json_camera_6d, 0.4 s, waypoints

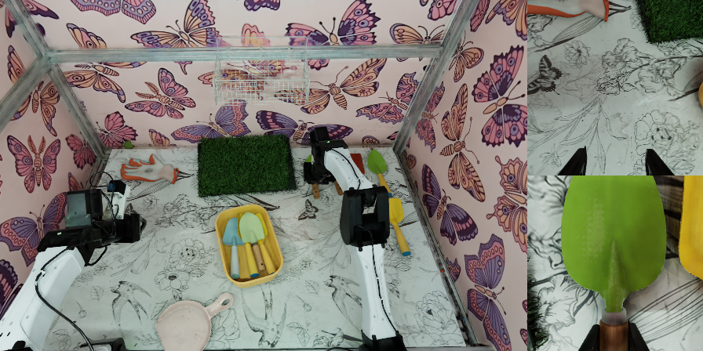R 180 20 1091, -1 37 93, 100 3 0, 21. L -341 127 829, 16 -1 99, 99 -1 -16, 46. Camera 888, 0 -63 -78
{"right": {"position": [0.180, 0.020, 1.091], "rotation": [0.026, -0.930, 0.366, 1.000, 0.028, -0.001], "gripper": 0.021}, "left": {"position": [-0.341, 0.127, 0.829], "rotation": [-0.012, -1.000, -0.007, 0.987, -0.011, -0.158], "gripper": 0.046}}

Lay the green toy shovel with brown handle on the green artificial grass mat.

{"right": {"position": [0.177, 0.017, 1.093], "rotation": [0.013, -0.942, 0.335, 0.999, 0.027, 0.038], "gripper": 0.000}, "left": {"position": [-0.340, 0.126, 0.828], "rotation": [-0.014, -1.000, -0.007, 0.988, -0.012, -0.155], "gripper": 0.045}}
